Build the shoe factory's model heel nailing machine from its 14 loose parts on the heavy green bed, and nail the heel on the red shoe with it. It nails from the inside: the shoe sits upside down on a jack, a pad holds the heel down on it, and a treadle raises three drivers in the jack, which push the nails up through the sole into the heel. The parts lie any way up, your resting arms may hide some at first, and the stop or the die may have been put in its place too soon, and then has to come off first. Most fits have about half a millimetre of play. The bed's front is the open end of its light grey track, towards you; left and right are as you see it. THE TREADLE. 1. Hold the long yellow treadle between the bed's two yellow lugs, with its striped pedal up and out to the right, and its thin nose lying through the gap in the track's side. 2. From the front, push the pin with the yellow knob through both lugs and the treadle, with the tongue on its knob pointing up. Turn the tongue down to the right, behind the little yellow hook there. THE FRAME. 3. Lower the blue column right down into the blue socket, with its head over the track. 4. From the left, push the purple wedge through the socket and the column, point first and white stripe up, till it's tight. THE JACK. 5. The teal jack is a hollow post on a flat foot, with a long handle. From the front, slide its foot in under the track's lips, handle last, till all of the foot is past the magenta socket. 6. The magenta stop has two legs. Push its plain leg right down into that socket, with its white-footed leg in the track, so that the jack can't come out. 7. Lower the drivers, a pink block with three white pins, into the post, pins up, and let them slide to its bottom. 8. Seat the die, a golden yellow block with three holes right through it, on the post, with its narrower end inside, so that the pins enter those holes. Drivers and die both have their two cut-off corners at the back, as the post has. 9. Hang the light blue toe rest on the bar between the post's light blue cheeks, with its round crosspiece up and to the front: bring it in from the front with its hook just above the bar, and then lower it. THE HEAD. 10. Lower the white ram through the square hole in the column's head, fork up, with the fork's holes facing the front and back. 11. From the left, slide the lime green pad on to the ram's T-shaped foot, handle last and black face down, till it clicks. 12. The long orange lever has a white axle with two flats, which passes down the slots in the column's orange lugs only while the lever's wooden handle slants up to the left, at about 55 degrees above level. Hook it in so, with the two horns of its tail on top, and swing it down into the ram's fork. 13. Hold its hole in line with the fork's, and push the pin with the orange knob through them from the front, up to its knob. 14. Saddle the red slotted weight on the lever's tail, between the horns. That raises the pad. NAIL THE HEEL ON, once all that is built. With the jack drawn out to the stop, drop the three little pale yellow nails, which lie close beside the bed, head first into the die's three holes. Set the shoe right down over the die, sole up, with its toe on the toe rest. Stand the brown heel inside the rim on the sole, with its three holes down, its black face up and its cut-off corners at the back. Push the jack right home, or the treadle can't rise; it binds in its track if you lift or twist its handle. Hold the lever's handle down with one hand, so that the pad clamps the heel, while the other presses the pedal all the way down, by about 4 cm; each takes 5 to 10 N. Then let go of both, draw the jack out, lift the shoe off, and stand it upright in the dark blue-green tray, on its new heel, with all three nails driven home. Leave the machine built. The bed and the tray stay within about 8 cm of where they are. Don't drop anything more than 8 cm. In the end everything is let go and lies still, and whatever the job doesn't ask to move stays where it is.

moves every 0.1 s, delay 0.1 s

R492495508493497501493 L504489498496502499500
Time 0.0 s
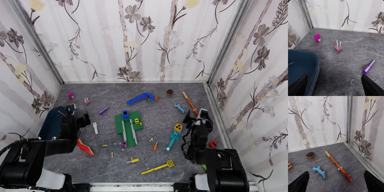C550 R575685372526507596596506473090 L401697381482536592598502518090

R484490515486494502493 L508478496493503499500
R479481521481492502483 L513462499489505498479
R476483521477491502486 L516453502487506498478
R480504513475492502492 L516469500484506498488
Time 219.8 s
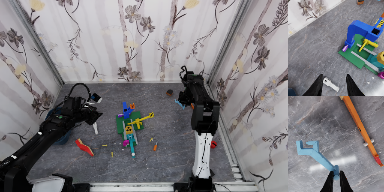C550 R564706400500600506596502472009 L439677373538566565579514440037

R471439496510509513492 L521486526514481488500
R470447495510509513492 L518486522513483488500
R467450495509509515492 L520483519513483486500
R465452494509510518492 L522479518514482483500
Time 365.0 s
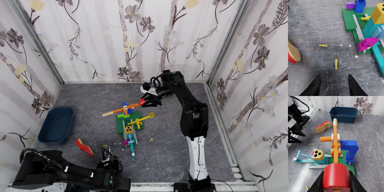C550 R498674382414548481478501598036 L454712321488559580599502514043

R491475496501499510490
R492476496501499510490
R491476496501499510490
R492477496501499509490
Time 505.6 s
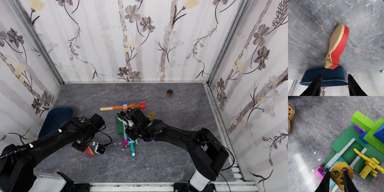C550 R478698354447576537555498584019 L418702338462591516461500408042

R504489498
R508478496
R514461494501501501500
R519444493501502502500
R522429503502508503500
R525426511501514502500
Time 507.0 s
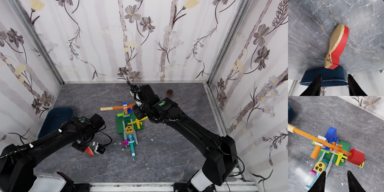C550 R494666368463576553582501557035 L418702338462591516461500408042

R530483540500529500506
R531487540500530500509
R532490539500530500506
R525493526500522500500
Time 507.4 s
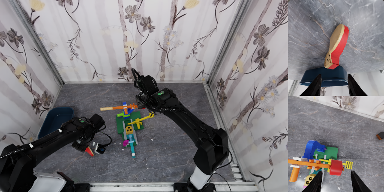C550 R500663380477577560594501534047 L418702338462591516461500408042

R526495526501522500506
R527496529501523500506
R522493526502520500500
R525497529503521499507
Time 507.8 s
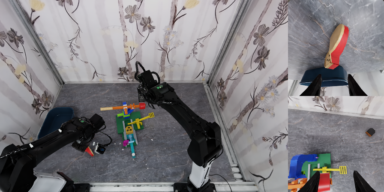C550 R505664390489577563599502514054 L418702338462591516461500408042

R528500529503523499507
R525498526503520499500
R528501529503522499500
R529503529504522499500
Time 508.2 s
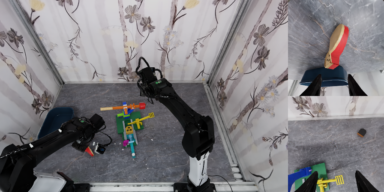C550 R510667398501577564600502497060 L418702338462591516461500408042

R527502527504520499500
R529507528504521498500
R530508530505521499500
R529508530506521498500
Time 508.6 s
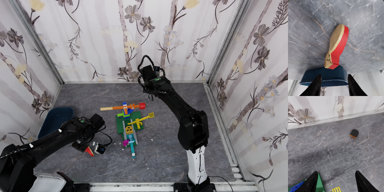C550 R516673407512576564598501480060 L418702338462591516461500408042

R530511530506521498500
R530511531507520498500
R529511531508520499500
R530514530508519498500
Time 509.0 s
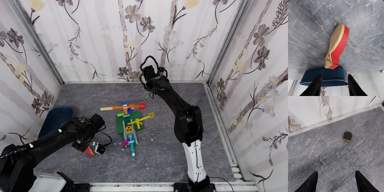C550 R523681416524575561593500464060 L418702338462591516461500408042

R529515529508518498500
R528516528507517498500
R527518526507515498500
R527519525507514497500
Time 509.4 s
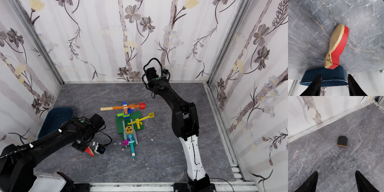C550 R529692424533574558587500451060 L418702338462591516461500408042

R526519522507513497500
R523518521506511497500
R519514518506509497500
R516508516506508497500
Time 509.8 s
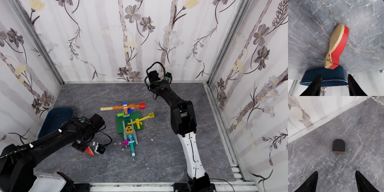C550 R535703429539573556582499443060 L418702338462591516461500408042

R514503514506507497500
R513500513506506498500
R513498511506505498500
R512497510505504498500
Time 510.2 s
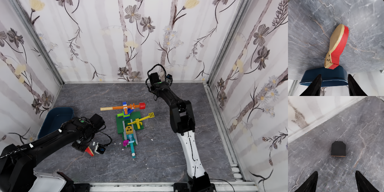C550 R537709432541572556581500441061 L418702338462591516461500408042

R511499508504504497500
R511503506502504497500
R510505506502503497500
R511503506502503497500
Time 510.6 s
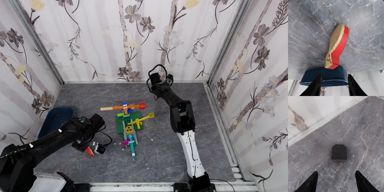C550 R538710434541571557580501440061 L418702338462591516461500408042

R510498506502503497500
R509496504502503497500
R507496503502503497500
R507493503502502497500
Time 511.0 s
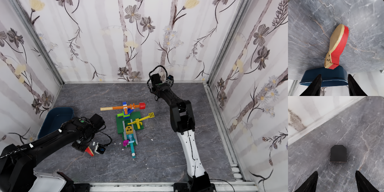C550 R539712435542571556579502439061 L418702338462591516461500408042

R507492503502502497500
R507493502502502497500
R506493502502502497500
R505494502502502497500
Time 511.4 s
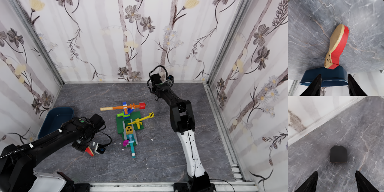C550 R540712435542571557579501439061 L418702338462591516461500408042

R503495502
R502496501
hold
hold
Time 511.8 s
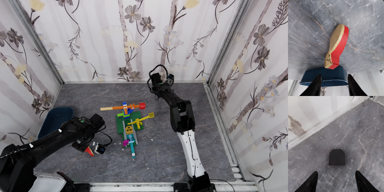C550 R541710435545569557578501438061 L418702338462591516461500408042

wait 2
R502509503 L498508501
R505517506 L496516502
R507523508 L494523503
R507524509 L494525503
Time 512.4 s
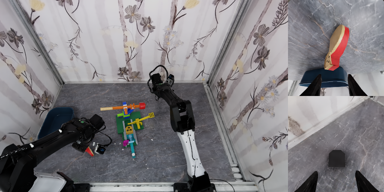C550 R542713436545568557578500438061 L417704338462591516462500408042

R504519509 L496522505
R500511509500499502500 L498517506
R498506508 L498514506
R498504507 L498513504
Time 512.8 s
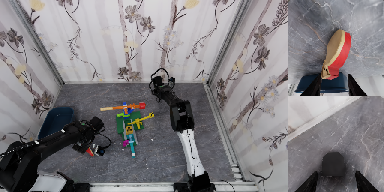C550 R545719438547569556577499437061 L416710338462591515462500408042

R499507505 L497513503
R499509505 L497511502
R498509504 L497509502
R497507503 L497508502
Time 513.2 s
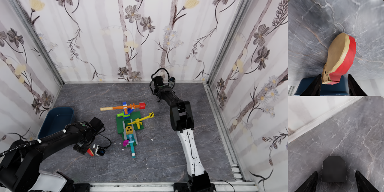C550 R546721439547568556577499436061 L416713339463592516461500408042

R495504503 L497507501
R495503503 L497507500
R495504503 L497506500
R496504503 L497506499
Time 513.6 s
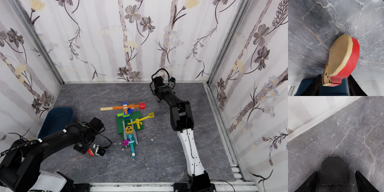C550 R546722440547568556577498437061 L416714339463592516461501408042

R496504503 L496506499
R496504503 L496506499
R496503503 L497505499
R495503503 L497505500
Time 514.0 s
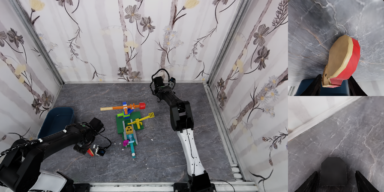C550 R546722440547568556577498436061 L416714339463592516461501408042

R495503502 L497504499
R495502502 L497504499
R497502501 L497503499
R498502500 L498502500
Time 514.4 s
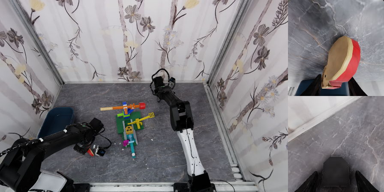C550 R546723441545569556578500437061 L415715339463592516461500408042

hold
hold
hold
hold
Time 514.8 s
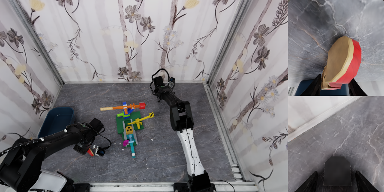C550 R545723441544570557578501438061 L415715339463591516461500408042

hold
R501501499500501499460 L500500500500500501460
R501501499500501499460 L500500500500500501460
R501501499500501499460 L500500500500500501479
R500501499500501499461 L501500499500500500480
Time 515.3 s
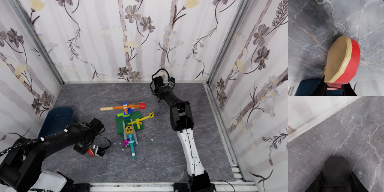C550 R545723441544569557578501438039 L415715339462591516461500408020

R500501499500501499461 L501500499500500500480
R500501499500500499461 L501500499500500500480
hold
hold
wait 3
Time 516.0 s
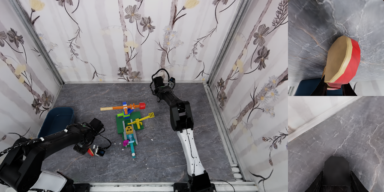C550 R545723441545569557578501438039 L415715339462591516461500408021

hold
hold
hold
R500491498 L500490500
